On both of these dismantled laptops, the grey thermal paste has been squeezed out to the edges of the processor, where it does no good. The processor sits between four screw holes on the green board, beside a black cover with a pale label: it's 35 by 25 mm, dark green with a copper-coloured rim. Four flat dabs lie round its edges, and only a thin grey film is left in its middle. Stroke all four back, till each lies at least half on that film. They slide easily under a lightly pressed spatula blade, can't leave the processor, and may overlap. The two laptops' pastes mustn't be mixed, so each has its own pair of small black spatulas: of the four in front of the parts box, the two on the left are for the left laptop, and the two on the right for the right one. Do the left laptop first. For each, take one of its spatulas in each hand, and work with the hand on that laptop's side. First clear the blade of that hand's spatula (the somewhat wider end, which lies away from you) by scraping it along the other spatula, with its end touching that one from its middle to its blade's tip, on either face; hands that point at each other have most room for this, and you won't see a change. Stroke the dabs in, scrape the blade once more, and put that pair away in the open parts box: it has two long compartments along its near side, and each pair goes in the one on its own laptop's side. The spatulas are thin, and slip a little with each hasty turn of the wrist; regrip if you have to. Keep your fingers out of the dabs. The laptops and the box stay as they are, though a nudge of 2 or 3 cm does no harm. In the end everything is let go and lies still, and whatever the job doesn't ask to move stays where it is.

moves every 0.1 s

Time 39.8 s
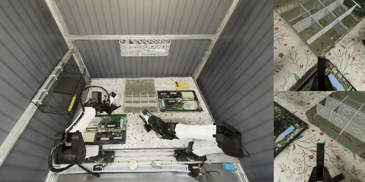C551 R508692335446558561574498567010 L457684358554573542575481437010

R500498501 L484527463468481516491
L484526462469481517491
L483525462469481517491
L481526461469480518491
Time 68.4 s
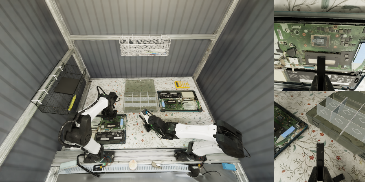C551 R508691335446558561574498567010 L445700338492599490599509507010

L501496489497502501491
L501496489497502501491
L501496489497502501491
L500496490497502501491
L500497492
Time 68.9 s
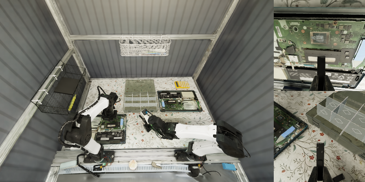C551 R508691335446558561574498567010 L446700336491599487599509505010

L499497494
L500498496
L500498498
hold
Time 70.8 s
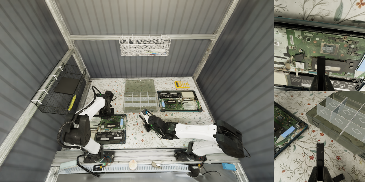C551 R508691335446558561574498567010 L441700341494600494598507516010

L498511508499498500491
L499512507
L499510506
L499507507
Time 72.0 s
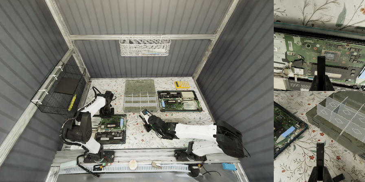C551 R508691335446558561574498567010 L440703343493600493598508517010

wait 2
L501502500499500500491
L501505501498500500491
L501504501
L501502501
L501502501
L501502501
L501502501
L501502501
hold
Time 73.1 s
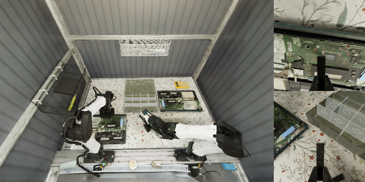C551 R508691335446558561574498567010 L440704343493599492598508517010

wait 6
L503501499500502500491
L506502498499503500491
L509502498499504500491
L510502498499505500491
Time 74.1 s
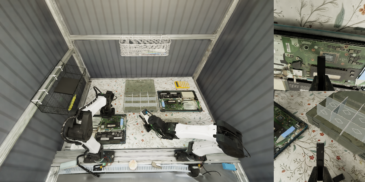C551 R508691335446558561574498567010 L441704344493599492599508515010

L507502497499504500491
L504502497
L502502497
L502502497
L502502497
L502502498
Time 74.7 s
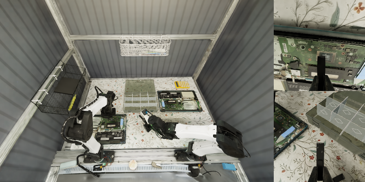C551 R508691335446558561574498567010 L442704344493599492599508514010

L501502497
L501502498
L500501498
L500501498
L500501498
L500501498
L500501498
L500490500505500499491
L501478503510500498491
L502479498508501498491
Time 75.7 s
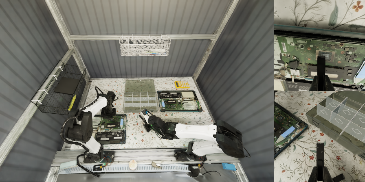C551 R508691335446558561574498567010 L443704343493600493599508513010

L504479495505502498491
L505485489500503500491
L504489484496504500491
L503489483495503501491
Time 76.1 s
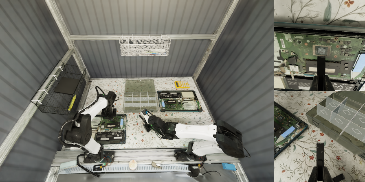C551 R508691335446558561574498567010 L444701342493600495599507510010

L501490484496502501491
L501490485496502501491
L501490486496502501491
L501491485496502501491
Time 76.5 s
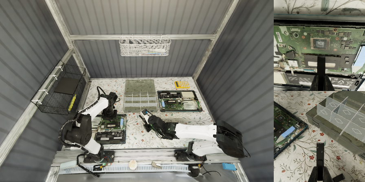C551 R508691335446558561574498567010 L446701338492599490599509506010

L500491486496502501491
L499491489497501501491
L498491491
L498492493
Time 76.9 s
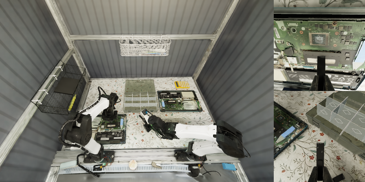C551 R508691335446558561574498567010 L446701337491599488599509504010

L498492494
L498492495
L498492495
L499492496
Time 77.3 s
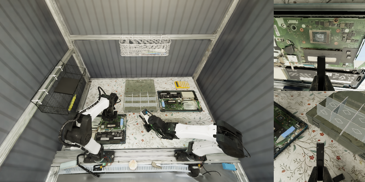C551 R508691335446558561574498567010 L446701335491599486599510504010

L499493498
L500493500
L500495502
L500497502
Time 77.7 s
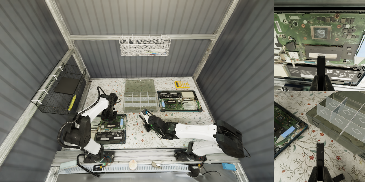C551 R508691335446558561574498567010 L445699334491599486599510504010

L501499503
L501499503
L501499503
L501499503
L501499503
L500500502
L500500502
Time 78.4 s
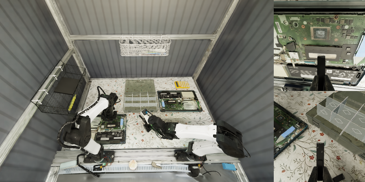C551 R508691335446558561574498567010 L446699335491599487599510504010

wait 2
L500494502504500499491
L500487503507500498491
L502487506509502495491
L503490507509505494491
L506496511509510491491
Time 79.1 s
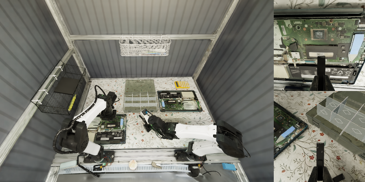C551 R508691335446558561574498567010 L446695336493600495600507503010

L508499514511514487491
L509500516513517485491
L510500516513518484491
L513499517514520483491
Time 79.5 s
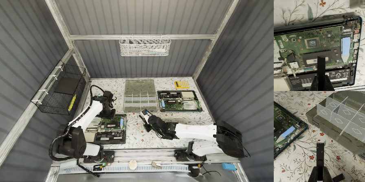C551 R508691335446558561574498567010 L447693340507599508599494489010

L514500518515521483491
L515499519516521482491
L516498520516522482491
L517497521517522482491
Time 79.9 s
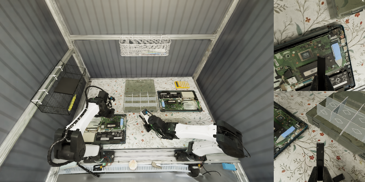C551 R508691335446558561574498567010 L449692344521596516595484473010

L517496521518522481491
L517495520518522481491
L518493521519522481491
L520494519520523481491
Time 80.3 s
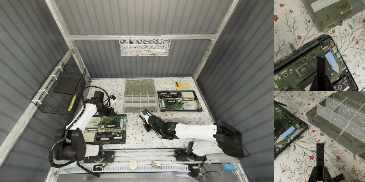C551 R508691335446558561574498567010 L453690349541588525584474451010

L521496515519523480491
L523500510519522480491
L525501506519522480491
L529503500520522480491
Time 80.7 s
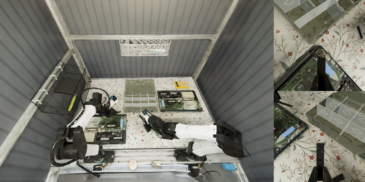C551 R508691335446558561574498567010 L458691350559576527568470433010

L530502497520521479491
L531503493521520479491
L532502492522520478491
L533500491523520478491
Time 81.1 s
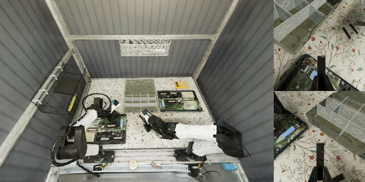C551 R508691335446558561574498567010 L465695346575562525552470420010

L534498491523521478491
L534498489523521478491
L533498487523521478491
L532497486523520477491
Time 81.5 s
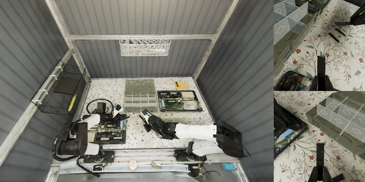C551 R508691335446558561574498567010 L474698342587545519532476408010

L531496486524520477491
L522492491520515482491
L520490492518513484491
L519489493517512485491
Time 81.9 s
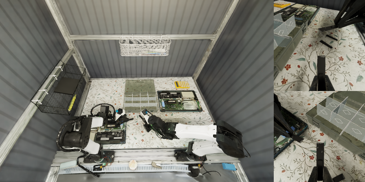C551 R508691335446558561574498567010 L481699340594531513518488402010

L518493490513511486491
L516494491510509488491
L513491494509507490491
L513490494508506492491
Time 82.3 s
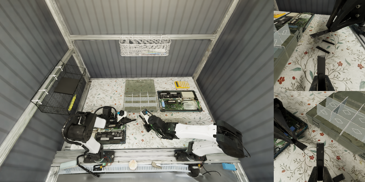C551 R508691335446558561574498567010 L485699339597523509511494401010

L511492493506506493491
L508494493504505494491
L507496493503504495491
L508497493502504496491
